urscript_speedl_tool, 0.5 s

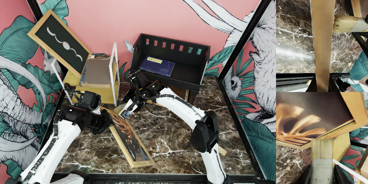R -67 691 472, -65 76 11, -67 -63 39, 37. L -125 679 356, 43 86 29, 73 -52 45, 14. Camera 880, 0 77 63, 100 0 0

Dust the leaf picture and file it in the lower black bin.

speedl(in_tool([0.000, 0.000, 0.001, 0.00, 0.00, 0.00]), a=5) # right
rq_move(255) # right
speedl(in_tool([0.003, 0.001, -0.001, 0.00, 0.01, 0.00]), a=5) # left
rq_move(255) # left
